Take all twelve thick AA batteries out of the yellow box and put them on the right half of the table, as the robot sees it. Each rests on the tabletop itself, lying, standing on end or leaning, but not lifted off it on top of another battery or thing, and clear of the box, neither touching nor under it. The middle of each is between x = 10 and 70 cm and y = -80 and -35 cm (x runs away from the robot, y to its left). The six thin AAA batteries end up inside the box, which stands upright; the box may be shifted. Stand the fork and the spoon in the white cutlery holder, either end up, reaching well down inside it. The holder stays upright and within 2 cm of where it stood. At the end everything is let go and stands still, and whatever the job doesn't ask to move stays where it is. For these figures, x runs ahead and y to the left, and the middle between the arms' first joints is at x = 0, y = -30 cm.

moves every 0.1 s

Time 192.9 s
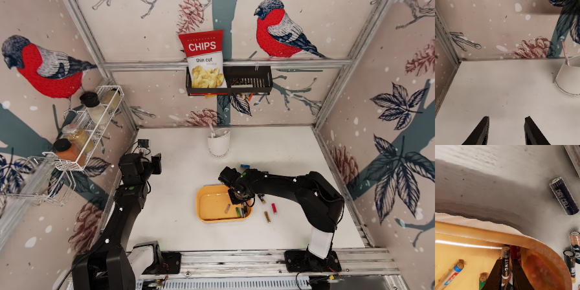C551 R527709340506596526594486531009 L430669363501543590600498499037

R504496506
R500493503
R501493501
R502493500
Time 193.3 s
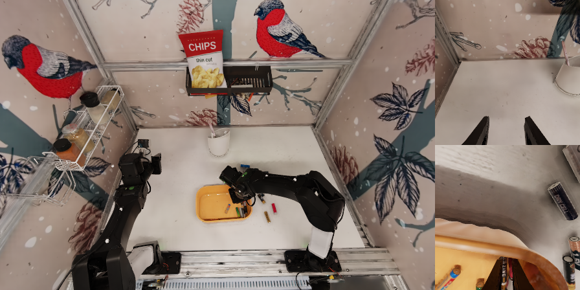C551 R527709341505596526594487532009 L430669363501543590600498499037

R503493500
R502493500
R502493500
R502495500
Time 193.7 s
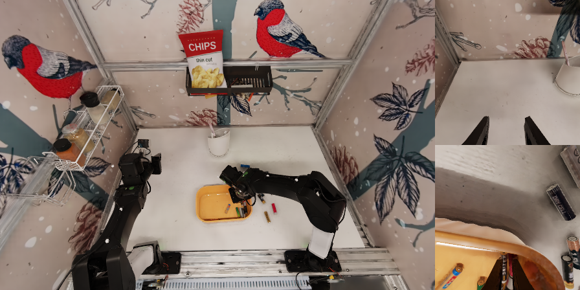C551 R526708342504596527594487532009 L430669363501543590600498499037

R502497500
R502499499
hold
hold
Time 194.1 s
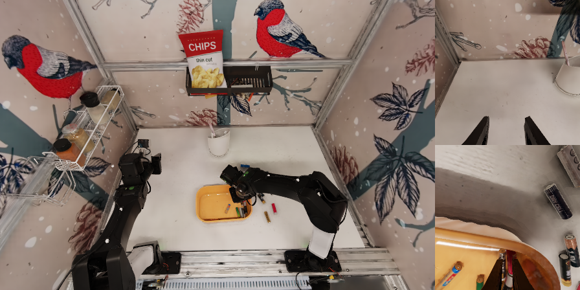C551 R527708341504596527594487532009 L430669363501543590600498499037

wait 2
R502503501
R504507502
R504511503
R502512505
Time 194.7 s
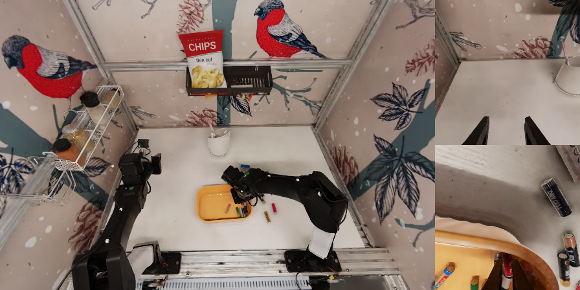C551 R529709341505596526594486531009 L430669363501543590600498499037

R498510505
R498510504
R499510503
R499509502
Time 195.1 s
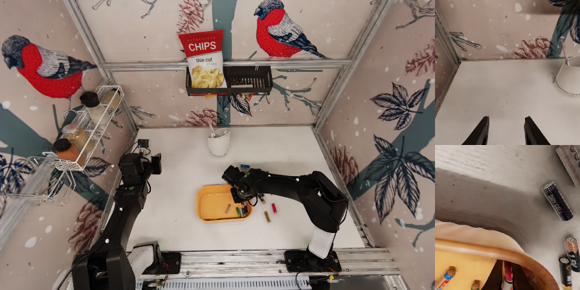C551 R528710342504596527594487531009 L430669363501543590600498499037

R500509501
R500509501
R500509501
R500508501
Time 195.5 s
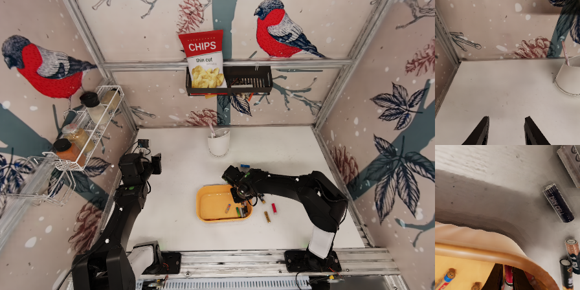C551 R528710342503596528594488531009 L430669363501543590600498499037

R500507500
R501506500
R501506500
R501506499
R501505499
R501505499
R501505499
R501505500
R501506499
R501505499
R501505499
R497505498
R493505496
R489505495
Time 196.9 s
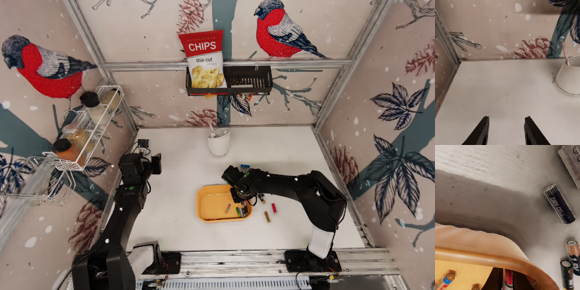C551 R528710343504596528594487532009 L430669363501543590600498499037

R487505494
R484505493
R482505492
R482505492
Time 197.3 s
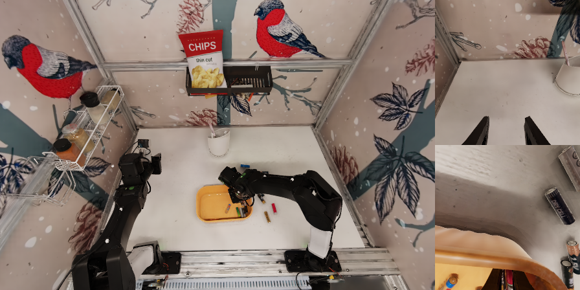C551 R526710343507595530593483531009 L430669363501543590600498499037

R483505491498501503500
R486505491497501503500
R491505492497501502500
R495504493497501501500
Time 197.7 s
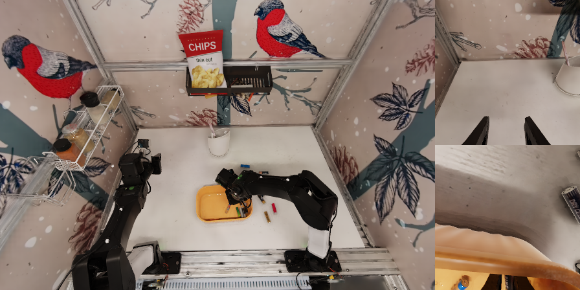C551 R523712342506596528594485532009 L430669363501543590600498499037

R496499495
R499495496
R502491497
R504482497500505500500
R504473497501508500500
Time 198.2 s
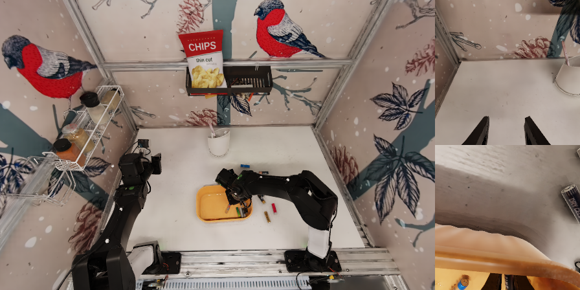C551 R524712341507596528594484530009 L430669363501543590600498499037

R503473497502509499510
R501475501503509500510
R500479502504506501506
R500482501504504500500
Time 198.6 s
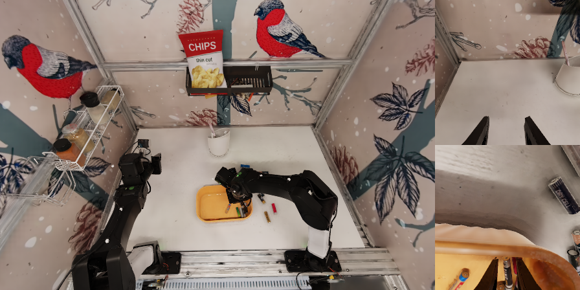C551 R525709340510596526596484524019 L430669363501543590600498499037

R499483501504502501500
R498483502504501501500
R498483503504501501500
R497484503504501502500
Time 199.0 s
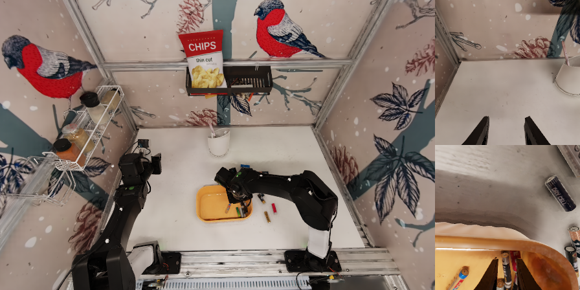C551 R525708340511596527596483523019 L430669363501543590600498499037

R498486503504500502500
R499492502
R500497501
hold
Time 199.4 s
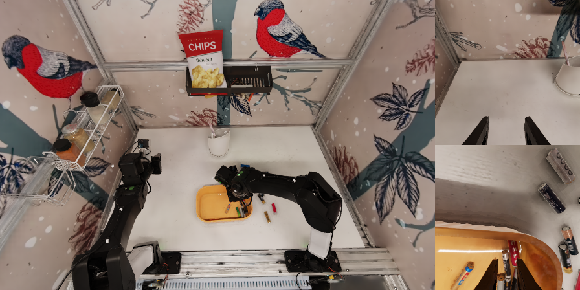C551 R525705341510595530596484522019 L430669363501543590600498499037

R500502499
R500502499
R500502500
R500502500
R500502500
R500502500
R500502500
R500502500
R504505501498496498500
R508508501496492497500
R509514502496493497500
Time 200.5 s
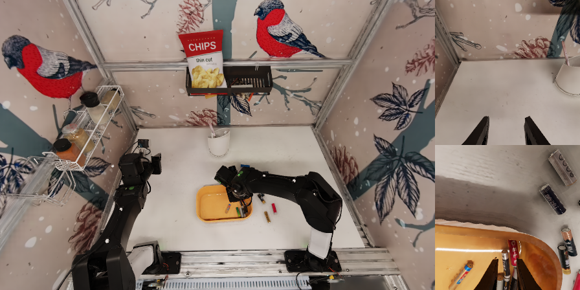C551 R524705341509595530595483525019 L430669363501543590600498499037

R507518502496495497500
R506518501497497498500
R504518501497498499500
R504519501497499499500
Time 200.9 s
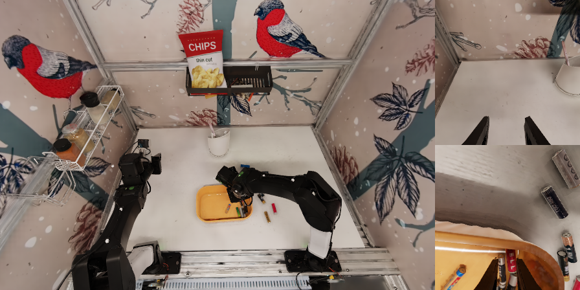C551 R526707342510595529594481529019 L430669363501543590600498499037

R504518501
R504518501
R504519501
R504516500
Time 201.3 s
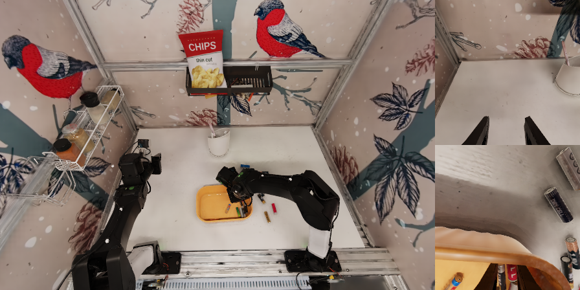C551 R526709343510595530594481529019 L430669363501543590600498499037

R504515500497500499500
R504514499497500499500
R504514499497500499500
R505513499497500499500
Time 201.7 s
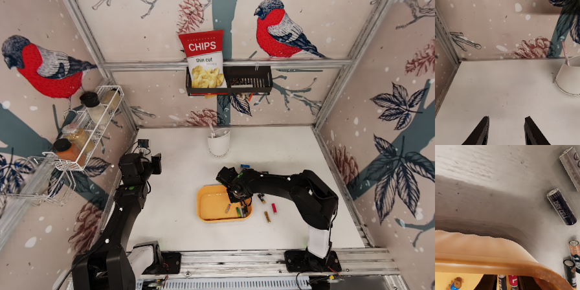C551 R526711343510595530594481529019 L430669363501543590600498499037

R505512498497500499500
R505512498497500499500
R505512498497500499500
R505511498497500499500
R504511498497500499500
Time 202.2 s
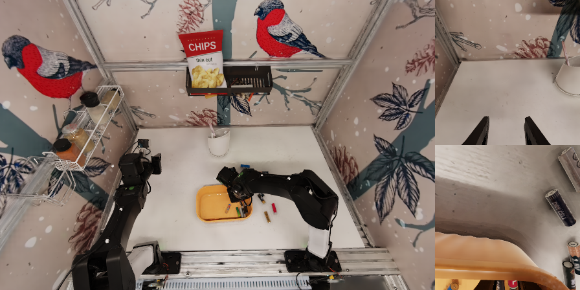C551 R526711343510595529594481529019 L430669363501543590600498499037

R503510497497500500500
R500506497
R499502498
R499502498
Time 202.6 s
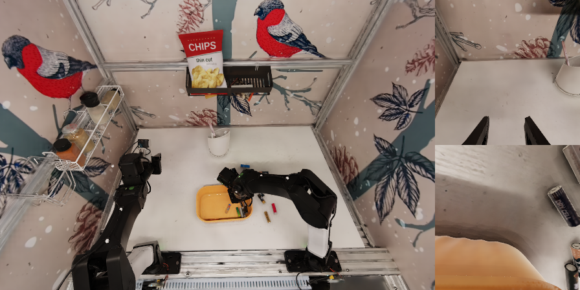C551 R527713343511595528594481529019 L430669363501543590600498499037

R500502498
R500502498
R500502499
R500502498
R500502499
R500502499
R500502498
R500502498
R500501498499500500489
R500501498499500500489
R501501498499500499495
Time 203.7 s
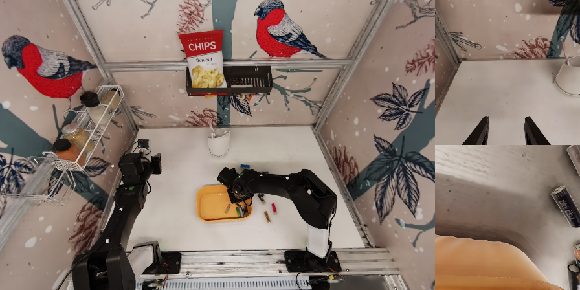C551 R526713343509596528594482529013 L430669363501543590600498499037

R502501498
R501491497
R501482494
R499459496500500499505
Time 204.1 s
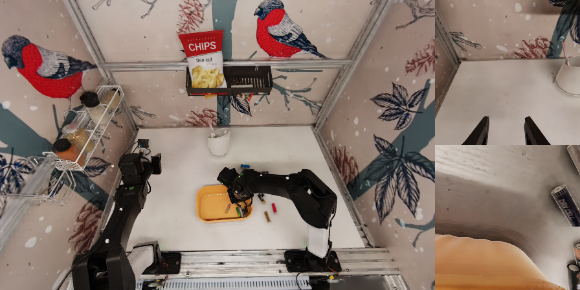C551 R527713343510596527594482529013 L430669363501543590600498499037

R500436497
R498426502
R498425503504501503500
R502445500503501502500
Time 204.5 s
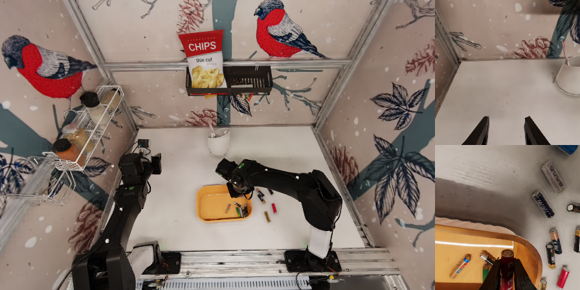C551 R526698343510596525594482530013 L430669363501543590600498499037

R504465498
R504477498
R502478501504500501500
R499478503505500502500
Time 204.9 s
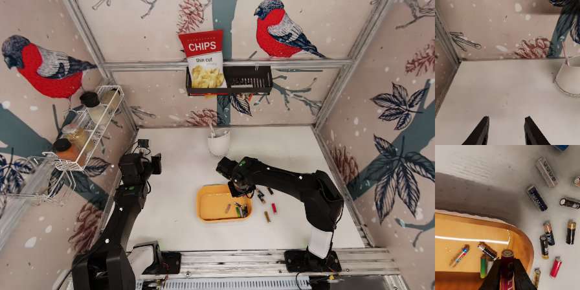C551 R527696342512597523593481530013 L430669363501543590600498499037

R498478504505500503500
R498479505505501503500
R497483505505500503500
R499490503504500501500
